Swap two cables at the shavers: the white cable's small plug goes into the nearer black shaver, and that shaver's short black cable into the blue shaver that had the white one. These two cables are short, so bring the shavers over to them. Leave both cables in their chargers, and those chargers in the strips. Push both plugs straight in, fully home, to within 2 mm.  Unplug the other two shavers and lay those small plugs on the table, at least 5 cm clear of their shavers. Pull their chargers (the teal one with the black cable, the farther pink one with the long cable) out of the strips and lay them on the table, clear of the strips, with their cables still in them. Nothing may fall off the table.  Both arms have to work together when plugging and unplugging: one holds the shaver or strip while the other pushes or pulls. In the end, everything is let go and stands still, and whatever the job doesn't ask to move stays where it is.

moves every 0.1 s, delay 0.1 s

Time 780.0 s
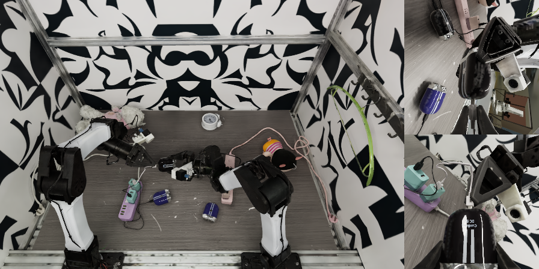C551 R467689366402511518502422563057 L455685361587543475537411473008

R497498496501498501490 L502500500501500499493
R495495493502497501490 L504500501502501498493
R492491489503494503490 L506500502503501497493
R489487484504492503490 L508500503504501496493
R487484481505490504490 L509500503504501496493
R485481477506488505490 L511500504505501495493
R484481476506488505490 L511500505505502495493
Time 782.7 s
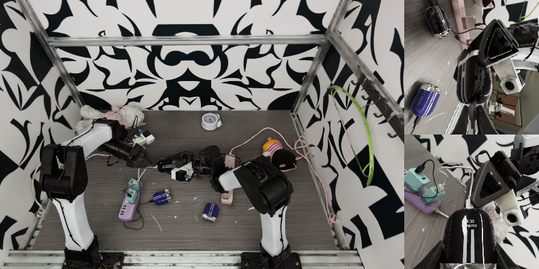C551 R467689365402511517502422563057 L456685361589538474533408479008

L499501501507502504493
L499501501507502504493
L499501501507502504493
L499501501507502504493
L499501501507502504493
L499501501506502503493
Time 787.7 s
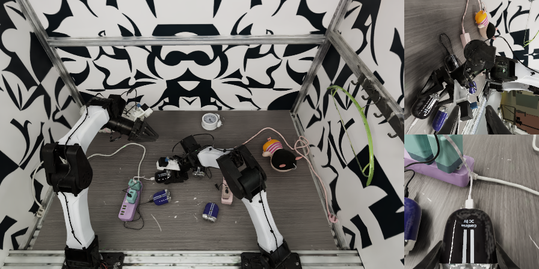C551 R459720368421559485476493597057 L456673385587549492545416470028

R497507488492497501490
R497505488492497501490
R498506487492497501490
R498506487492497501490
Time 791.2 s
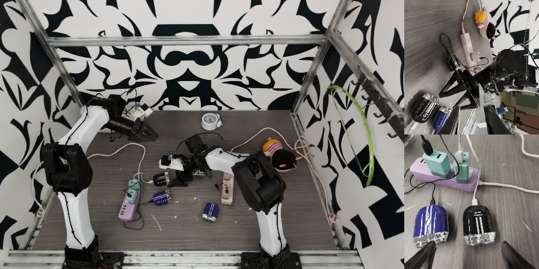C551 R467707361424564497492496600080 L456673385587549492545416470028

R522469518506527495466
R522468518506527495481
R523469516504527495500
R524472513503527495500
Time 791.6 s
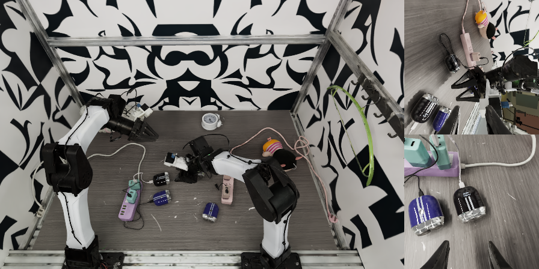C551 R475705364433573514516496599047 L456673385587549492545416470028

R525474511501527495500
R526475510500527495500
R526474510500528495500
R527474509499528496500
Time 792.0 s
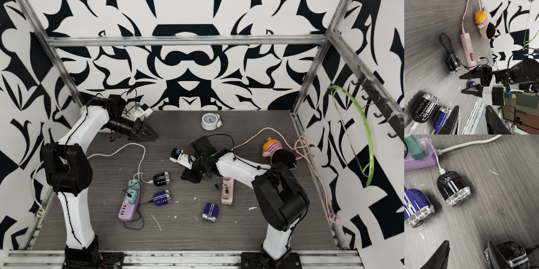C551 R484704365447581525539498592047 L456673385587549492545416470028

R527474509499528496500
R527474509499527497500
R526472510499527498500
R523469512500525499500 L514505500500502499472
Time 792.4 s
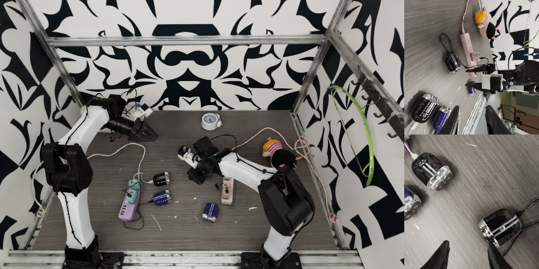C551 R493705364463589528560500580047 L456673385587549492545416470028

R520466514502524501500 L528511500500504498472
R517466515503521502500 L537515499500504498490
R518467514503521502500 L542520499498504497500
R518468515502521503500 L541523502497503497500
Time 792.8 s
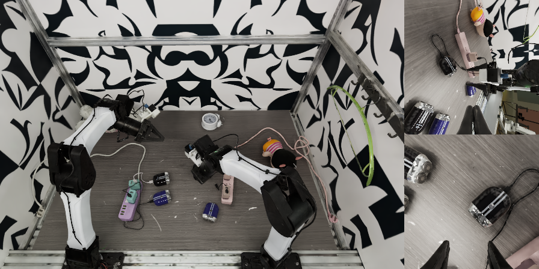C551 R499704364474593527574502567047 L466675383587547488541416465000

R517468514503520503500 L538521506498502497500
R518470514502520503500 L539524507498502497500
R518471513502520503500 L541530507496502498500
R517471513502519503500 L540535507495502498500
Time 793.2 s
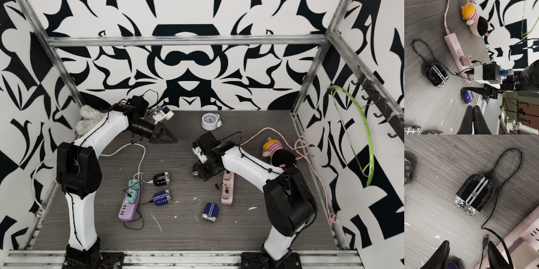C551 R505702364481595525585503553047 L479676383588544485536415460000

R518473512502519503500 L541537507495502498500
R519474512501519502500 L541536506495502498500
R518476511501519502500 L540533506496502498500
R518477512500519503500 L541533506496502498500
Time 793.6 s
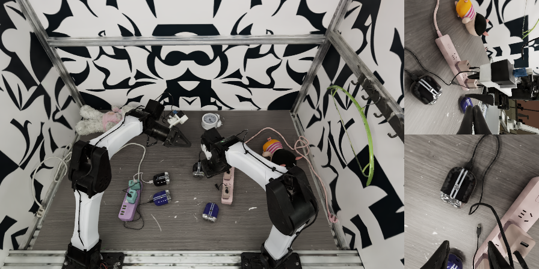C551 R511700365486597521593505537046 L492683382589542480531414460000

R519480511500520503500 L543532507497502498500
R519482511499519503500 L542528509498502498500
R519483509499519503500 L543526510499502498500
R518484509498519503500 L543525509499503497500
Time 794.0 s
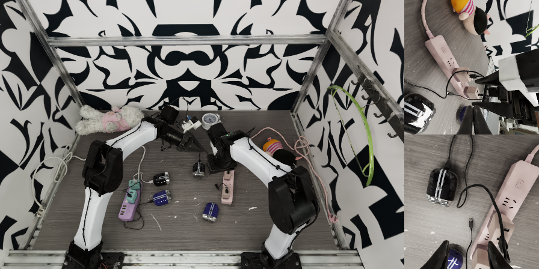C551 R518698366490598518598506520046 L505689382588540475528413460000

R517484509498518504500 L541526508499502497500
R516484509498518504500 L542528507498503498500
R516484508499517505500 L540528506498502498500
R515485507499516504500 L536526507498502498500
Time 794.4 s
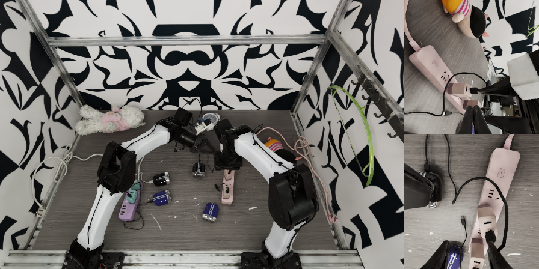C551 R523697367492599512600508503046 L518694382588537471522412458000

R512486507500513504500 L529525504
R508491507500510503500 L521526506497500500500
R505495507500508502500 L515527506
R504498506500506501500 L511527506
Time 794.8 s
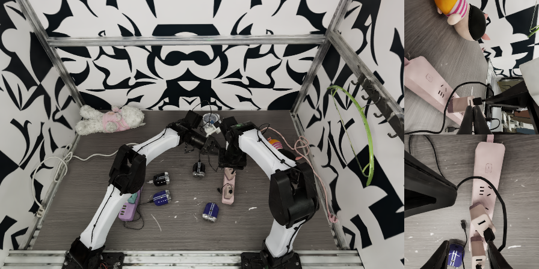C551 R527697366492599507599508493046 L525697382588535469520411458000

R503498507501505501500 L509528505497500501500
R503496508502505501500 L509526505497500501500
R503495509502505502500 L510526504497500502500
R504495510502504502500 L508527501496500503500
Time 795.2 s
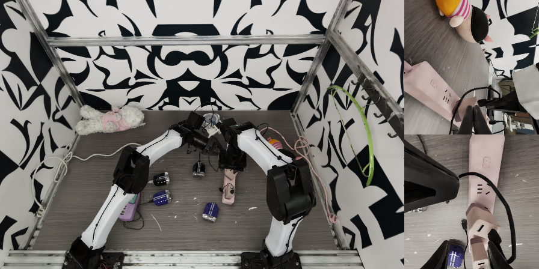C551 R527700366493600502599507489046 L527699383589534468519411458000

R504496510503504501500 L508527500496500503500
R503494510504504501500 L506527500496499503500
R501491510505503501500 L504525500496499503500
R501490510505503502500 L502524501496499503500
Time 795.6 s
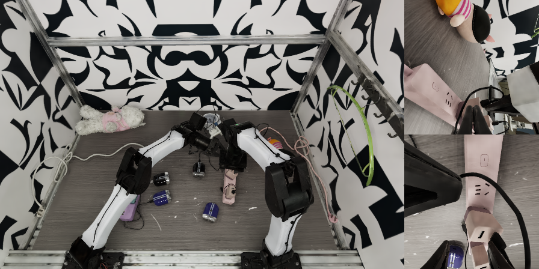C551 R528702366494600499599506487046 L529701383588534467519411458000

R501490510505502502500 L502523502496499503500
R501489510506502502500 L502523502496499503500
R501489510506502502500 L502523502497499503500
R501489509506502501500 L501522501497499503500
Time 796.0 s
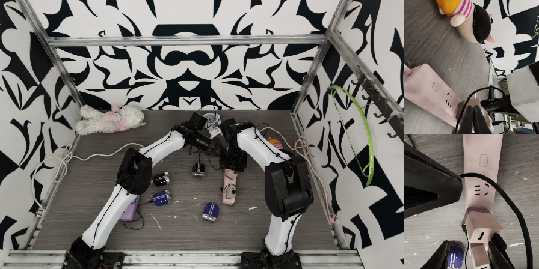C551 R528702366493600499599507487046 L529702383588534467519411458000

R500490509506501501500 L501520501497499502500
R499491507505501501500 L501513501
R500492505504500501500 L501505501
R500493504503500501500
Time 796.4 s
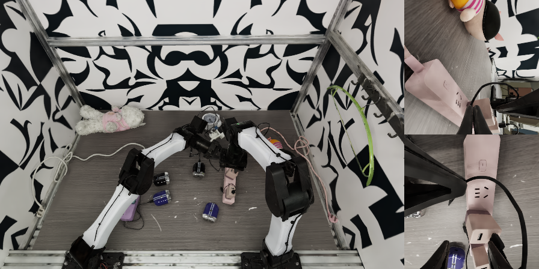C551 R528701367492600502599508486046 L529707383588535466521410462000

R500496502
hold
hold
hold
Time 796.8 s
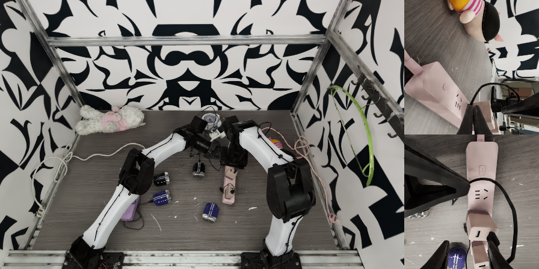C551 R528699368492600504599509485046 L529707383588535467521410461000

hold
L500498501
L500497501
L500497501
L500497501
L500497501
L500497501
R497499500 L500497501
R495496500 L500497500
R493492501 L500497500
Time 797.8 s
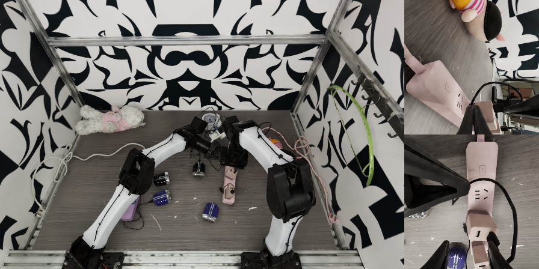C551 R528699369491600504599509485046 L529708383588535467521410461000

R492488501 L500497500
R493485499 L500497500
R495484496 L500497500
R501484494496501498500 L500497500
